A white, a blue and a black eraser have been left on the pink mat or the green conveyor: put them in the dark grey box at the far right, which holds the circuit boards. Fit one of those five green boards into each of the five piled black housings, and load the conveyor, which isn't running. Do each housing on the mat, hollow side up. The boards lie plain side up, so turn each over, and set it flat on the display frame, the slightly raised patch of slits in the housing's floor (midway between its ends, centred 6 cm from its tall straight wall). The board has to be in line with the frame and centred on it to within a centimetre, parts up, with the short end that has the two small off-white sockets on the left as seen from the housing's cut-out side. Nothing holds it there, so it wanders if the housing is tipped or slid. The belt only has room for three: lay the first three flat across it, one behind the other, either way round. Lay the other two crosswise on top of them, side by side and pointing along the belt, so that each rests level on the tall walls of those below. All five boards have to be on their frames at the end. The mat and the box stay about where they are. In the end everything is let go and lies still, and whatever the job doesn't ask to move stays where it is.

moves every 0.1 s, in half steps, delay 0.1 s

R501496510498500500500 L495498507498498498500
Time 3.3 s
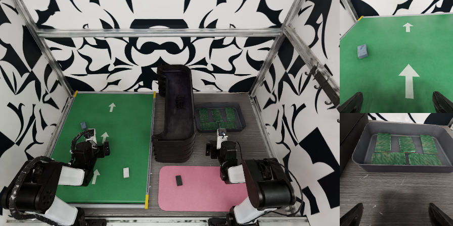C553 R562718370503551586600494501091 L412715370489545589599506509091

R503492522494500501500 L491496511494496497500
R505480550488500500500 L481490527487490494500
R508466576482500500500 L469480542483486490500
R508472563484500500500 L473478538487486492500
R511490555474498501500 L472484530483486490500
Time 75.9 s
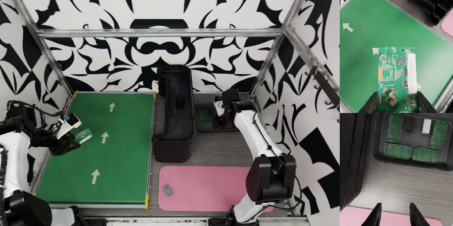C553 R558689373498593536598495517042 L410672345543582537564501423046

R478472438504496497500 L500500500500500500504
R478474438506496497500
R473480433506496497500 L500500500500500500490
R463484418506494497500
R474482439506496497500
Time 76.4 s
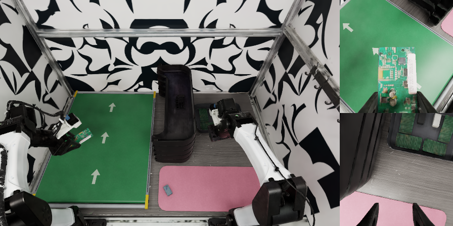C553 R551685360496592539597495524046 L410672345543582537564501423046

R474482441508498499500 L500500500500500500504
R471492437506498497500
R461496422506494499500 L500500500500500500490
R475490445506498499500
R477494447506500501500
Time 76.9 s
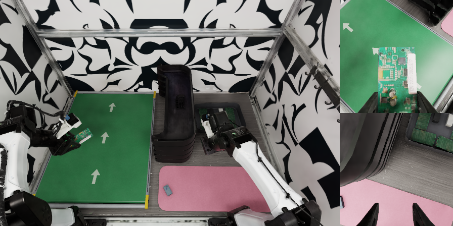C553 R542683347491590543595494531046 L410672345543582537564501423046

R471504445506500499500 L500500500500500500504
R459512431506494501500
R473502451508498501500 L500500500500500500490
R472504459508502503500
R465510462508502503500 L500500500500500500504
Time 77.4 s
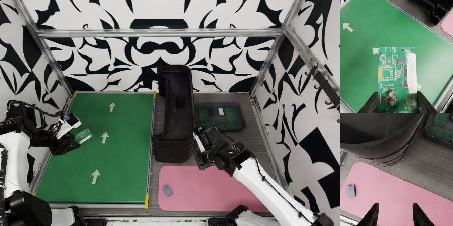C553 R533684335486589544592495538046 L410672345543582537564501423046

R449518450507498505500
R468510470507502505500 L500500500500500500490
R467510478507504505500
R459518479507504505500
R443528469505500505500 L500500500500500500504
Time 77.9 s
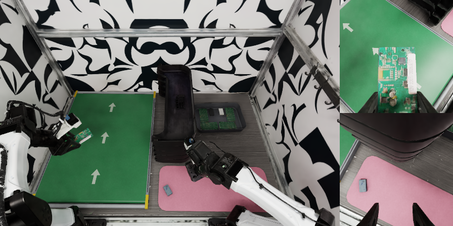C553 R524689326481588543590497544046 L410672345543582537564501423046

R459522481504502503500
R460528489503506504500 L500500500500500500490
R454532490503506504500
R441544482500502502500
R456534488 L500500500500500500504
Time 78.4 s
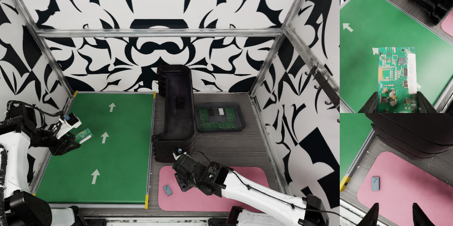C553 R514696319478589540587499548046 L410672345543582537564501423046

R459534493502506502500
R461536493502508502500 L500500500500500500490
R459544491500506500500
R467540492
R474530499502506502500 L500500500500500500504
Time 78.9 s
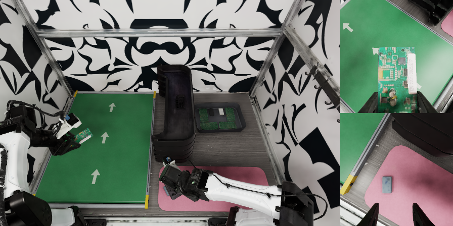C553 R505706315479591536587500550046 L410672345543582537564501423046

R478524501504504501500
R484524502 L500500500500500500490
R488522500
R492518501504504499500
R492514503 L500500500500500500504
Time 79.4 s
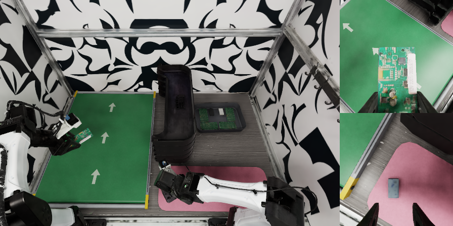C553 R501711313478591535587502549046 L410672345543582537564501423046

R495510505
R499514504 L500500500500500500490
R501516504
R503516504
R503510504 L500500500500500500504
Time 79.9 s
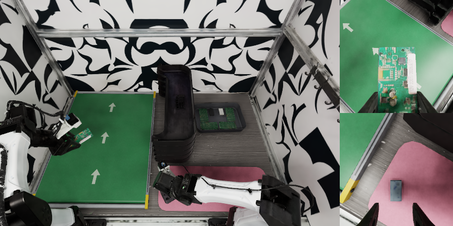C553 R500714313478591535587502549046 L410672345543582537564501423046

R501504504
R501502506 L500500500500500500490
R503502506
R505502505
R505502505 L500500500500500500504
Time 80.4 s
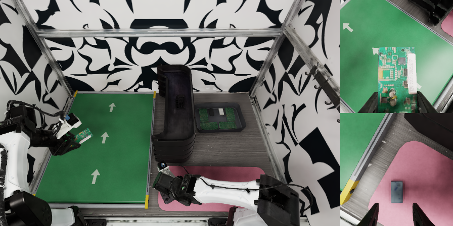C553 R500715313478591535587503549046 L410672345543582537564501423046

R504502503
R504500503 L500500500500500500490
R504500501
hold
L500500500500500500504
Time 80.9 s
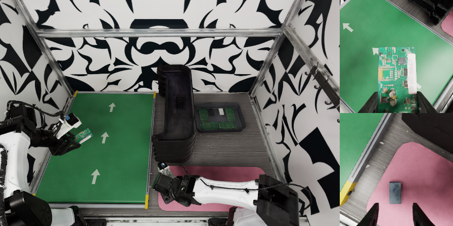C553 R500715313479590537588501548046 L410672345543582537564501423046

hold
L500500500500500500490
R500506500
R500510500
R496522501498498500500 L500500500500500500504
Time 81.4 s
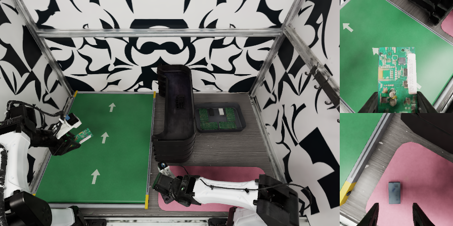C553 R500715313480590537588500548046 L410672345543582537564501423046

R492532503
R489536506 L500500500500500500490
R485532506
R483524506501498506500
R483514506501498506500 L500500500500500500504
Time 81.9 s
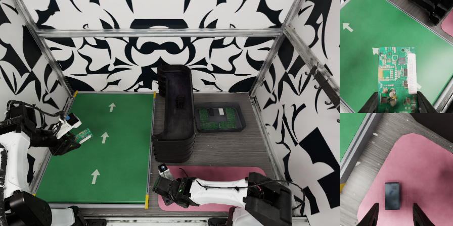C553 R501722313482591536588498548046 L410672345543582537564501423046

R485512506501498506500
R489512506 L500500500500500500490
R491516505
R493514505
R491512505 L500500500500500500504
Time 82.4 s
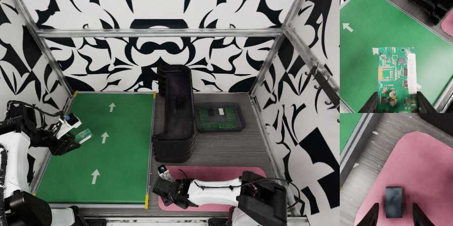C553 R500725313481591537588499548046 L410672345543582537564501423046

R490508503
R492506503 L500500500500500500490
R494502503
R494502503
R494500503 L500500500500500500504
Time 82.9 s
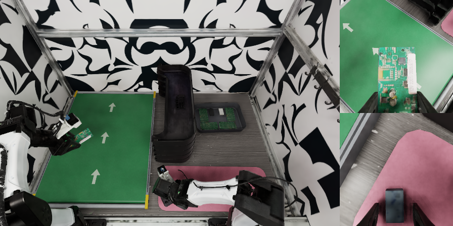C553 R500727314480591537588500548046 L410672345543582537564501423046

R497500504
R496500503 L500500500500500500490
hold
hold
L500500500500500500504
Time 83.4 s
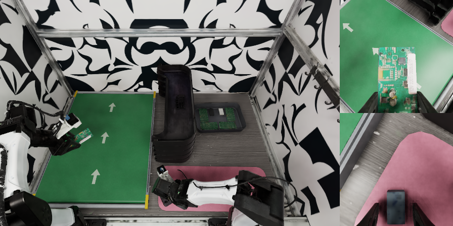C553 R499727314479590537587500549046 L410672345543582537564501423046

hold
L500500500500500500490
hold
R500500500500500500469
R500500502500500500469 L500500500500500500504
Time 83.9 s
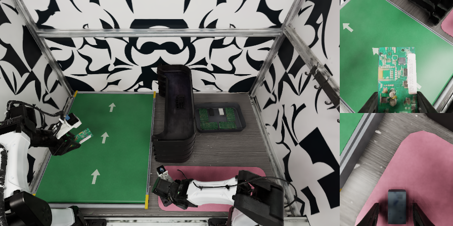C553 R499727313479591536587500549039 L410672345543582537564501423046

R500500502500500500484
R500500500500500500494 L500500500500500500490
R500500500500500500494
R498498500500500500494
R500492500500500500504 L500500500500500500504
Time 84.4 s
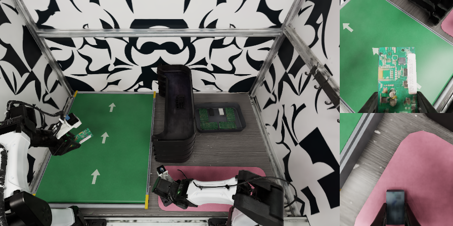C553 R499727314479591536587500549021 L410672345543582537564501423047

R500486500
R500466500 L500500500500500500490
R502446502
R511416509504500503500
R520394515509502505500
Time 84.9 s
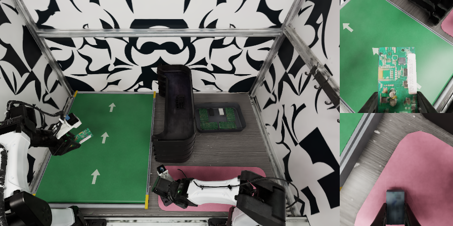C553 R500724314480591536587500549021 L410672345543582537564501423047

R546384524513504504500
R567382531516504502500 L500500500500500500504
R590388540518508498500 L500500500500500500490
R603392545519510493500 L500500500500500500493
R608402552517512490500 L500500500500500500493
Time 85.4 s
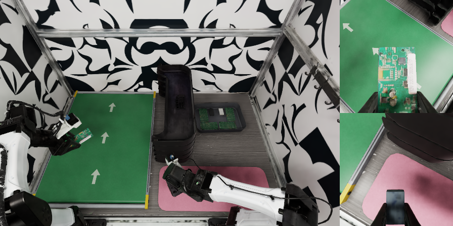C553 R508703320475586544589503546021 L410672345543582537564501423047

R612410556515512488500 L500500500500500500493
R600430555510512487500
R585446549505508489500
R566458544501504492500
R542468527
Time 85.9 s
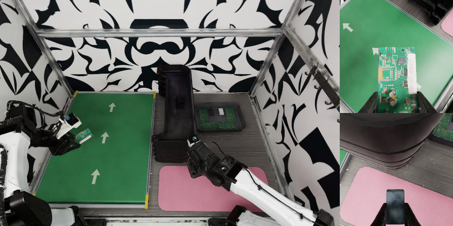C553 R529689333486584553594495532021 L410672345543582537564501423047

R534472532499498496500
R536476544498500498500
R546474560496506499500
R530474544
R524478545498500502500
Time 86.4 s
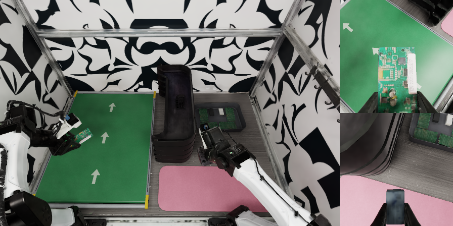C553 R540687343493586551596493525021 L410672345543582537564501423047

R527484551496500503500
R537488568496504503500
R525486553
R519488554501500506500
R521488564501500508500
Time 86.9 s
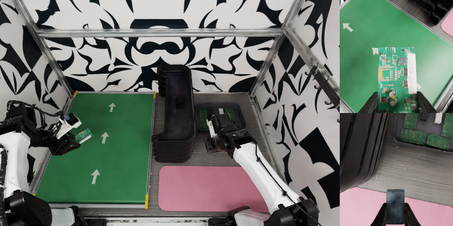C553 R548688352497589546598493521021 L410672345543582537564501423047

R531492581501504508500
R519492564503502506500
R512494563503500506500
R513496569503500508500
R524500586503502508500
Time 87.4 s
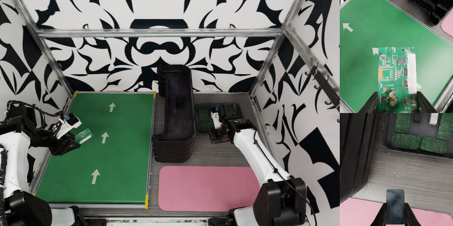C553 R554691364497591542599496517021 L410672345543582537564501423047

R517500566503502506500
R513502567503500506500
R510502571505500505500
R518506586503502506500
R513506567503502506500
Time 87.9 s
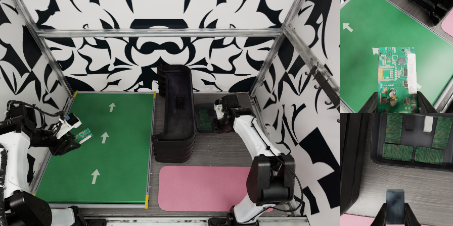C553 R559695377497592539599498513021 L410672345543582537564501423047

R511506567505502505500
R509506569505502505500
R514510587505504505500
R511508571505502505500
R511512567504502503500
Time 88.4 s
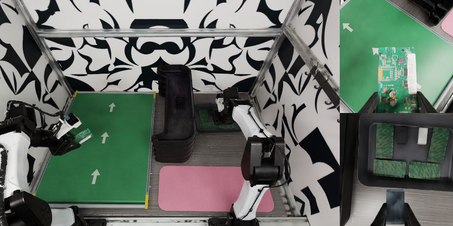C553 R563701391497593538600499510021 L410672345543582537564501423047

R511510569504504503500
R515512585506504503500
R512512563504504503500
R516520558503504504500
R514522563504506503500
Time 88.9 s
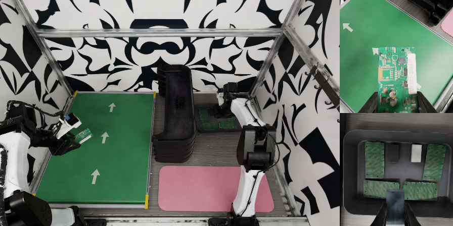C553 R567706404498592539600499507021 L410672345543582537564501423047

R518524576506506503500
R517542566504506503500
R516548556504506501500
R510540543504506501500
R504534532506504503500
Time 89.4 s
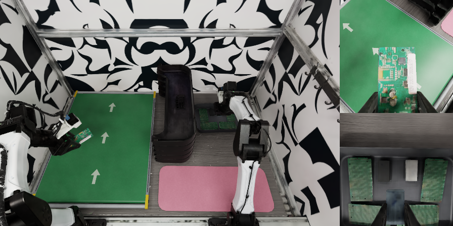C553 R571715414499592539600499505021 L410672345543582537564501423047

R503524526508504503500
R503522522508504503500
R502530514504504501500
R501538506
R500538502
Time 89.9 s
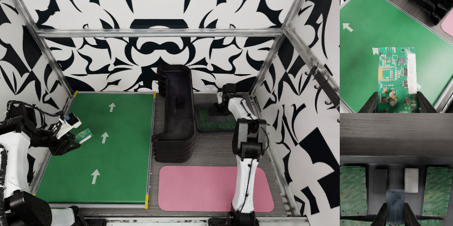C553 R571720418499591542600499504021 L410672345543582537564501423047

R500532502
R500528502
R498524502
R500524502
R500524502
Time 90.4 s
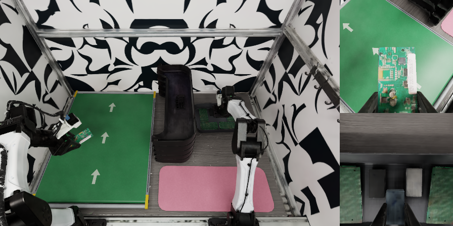C553 R571724418499591542600499504022 L410672345543582537564501423047

R500522500
R500520498
R500516498
R500514500
R500512500
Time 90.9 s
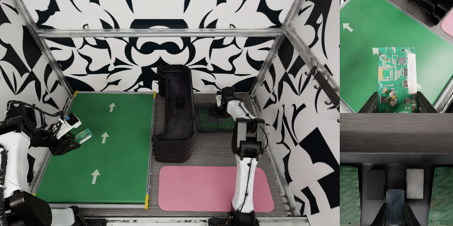C553 R571725418499591542600499504022 L410672345543582537564501423047

R500512500
R500512498
R498508498
hold
hold
hold
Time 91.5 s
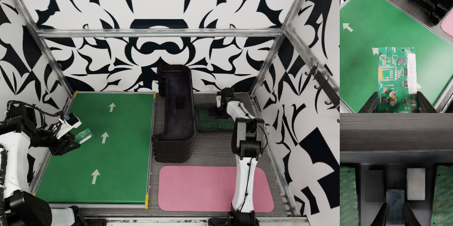C553 R571727418499591542600500503022 L410672345543582537564501423047

R500500500500500500514
R500500500500500500510
R500500500500500500505
hold
hold
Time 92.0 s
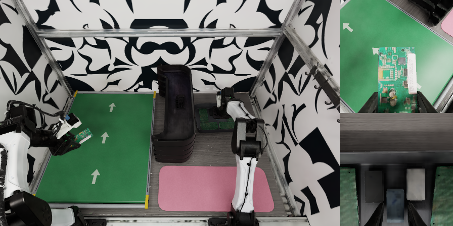C553 R571727418499591542600500502032 L410672345543582537564501423047

hold
R500492498
R500484498
R500458498
R498434498
R490398497
R480368499508500499500
R460348485512502500500
R442330475516502500500
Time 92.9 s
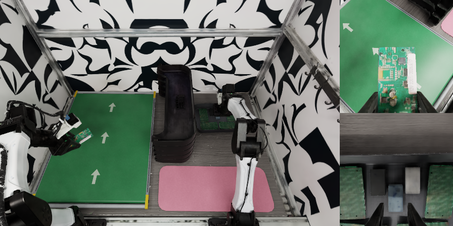C553 R571720418499592540600500501031 L410672345543582537564501423047

R447354483516502498500
R437354480518502498500
R436360472518506498500
R426348461522506499500
R444366471520504499500
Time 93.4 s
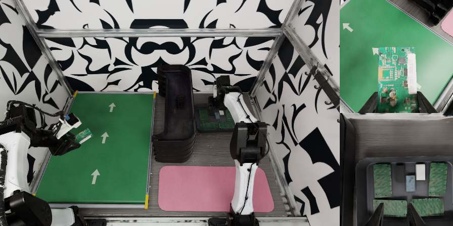C553 R559701414500589545600500501031 L410672345543582537564501423047

R443360467524506499500
R442368459522508499500
R429362453524508499500
R414358447528504500500
R408362448531504502500
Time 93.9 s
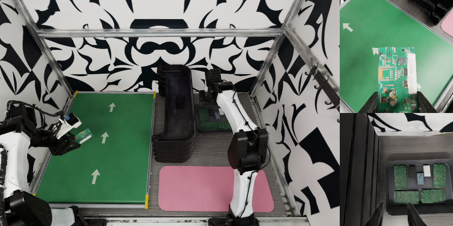C553 R545682409500584555600500500031 L410672345543582537564501423047

R436392458525506503500
R466426470518508502500
R487450481512508500500
R494458483510506499500
R494456483512506498500
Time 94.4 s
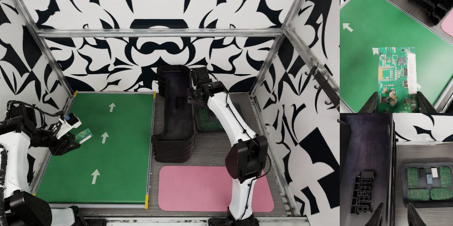C553 R532671404500578562600501500031 L410672345543582537564501423047

R487456481512502500500
R490458483512502500500
R492454487514502502500
R497450490514502502500
R497446492514502502500
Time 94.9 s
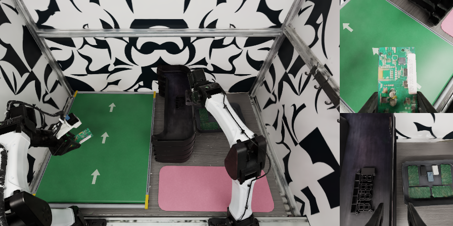C553 R531673402501579561600500499031 L410672345543582537564501423047

R499444494514502502500
R499444494516500502500
R497444494514500502500
R497444494514500502500
R497450494514500500500
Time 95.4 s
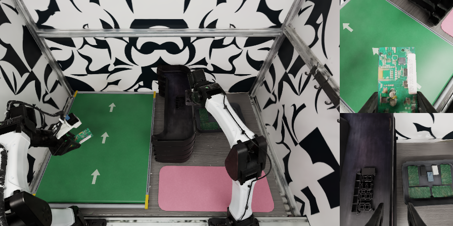C553 R531672402501578562600500498031 L410672345543582537564501423047

R498462498510500501500
R500480502506500501500
R501496504
R501502504
R501504504
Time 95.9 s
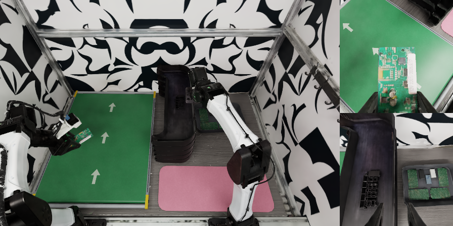C553 R530666401501575567600501498031 L410672345543582537564501423047

R501502504
R501502504
R500504502
R500506502
R500508502
R500508500
R500508500
R499512504
R497516508
R494530515
R493542521
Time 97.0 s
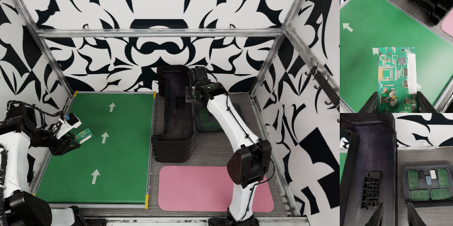C553 R530665402500574568600501498031 L410672345543582537564501423047

R492542519
R494550515
R495552511494500499500
R495552511494500499500
R497548508494500499500
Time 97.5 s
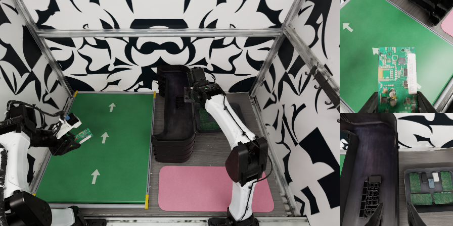C553 R529668405500573568600502498031 L410672345543582537564501423047

R499546506494500499500
R500546502494500497500
R500546502
R502544500494500499500
R502540500
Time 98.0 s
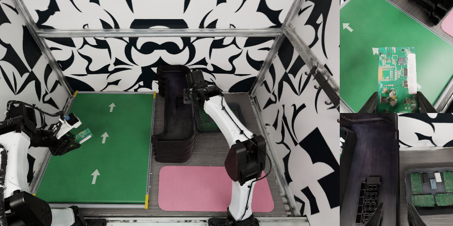C553 R528672406500573568600501498031 L410672345543582537564501423047

R502538500
R502532500
R502530498
R502528498
R504526497494500499500
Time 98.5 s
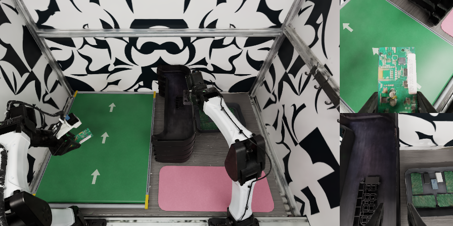C553 R528674407500573568600501498031 L410672345543582537564501423047

R503526496494500497500
R503526496494500497500
R504526497494500499500
R502520498
R502512500
R502504500
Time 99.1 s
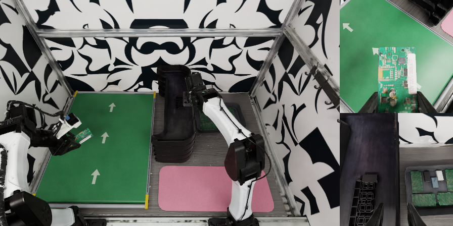C553 R529677406501575567600500498031 L410672345543582537564501423047

hold
hold
hold
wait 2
R500498500500500500469
R500498500500500500469
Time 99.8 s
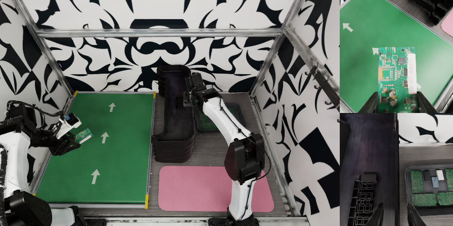C553 R529677406501575566600501498021 L410672345543582537564501423047

R500500500500500500489
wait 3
R498494498
R498486498
R499470496
R499452494
R499436494
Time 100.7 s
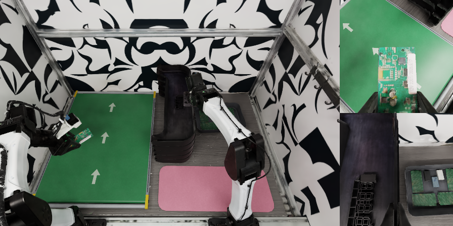C553 R529677406500576566600501498004 L410672345543582537564501423047

R501420492
R501414492508500501497
R501416492510500503497
R498430500512502502497
R499438504515502504497
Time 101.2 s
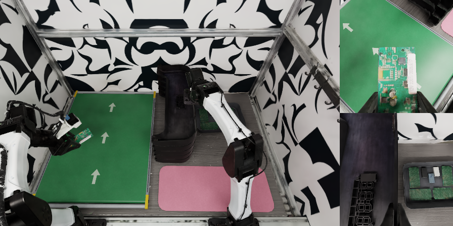C553 R529673404502579561600499499004 L410672345543582537564501423047

R497440510517502504497
R498444512517502504497
R496442513519502506497
R496442515519502506497
R496444517519502506497
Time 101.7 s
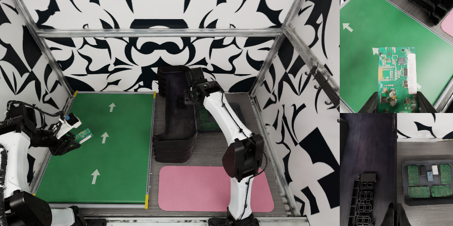C553 R530672403502580560600498499004 L410672345543582537564501423047

R498450514517502506497
R497462510513502504497
R499476504508502503497
R500484500
R500486498
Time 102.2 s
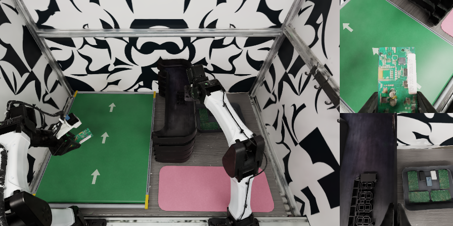C553 R530667406502576565600499498004 L410672345543582537564501423047

R499488496
R499488496
R499490496
R497496496
hold
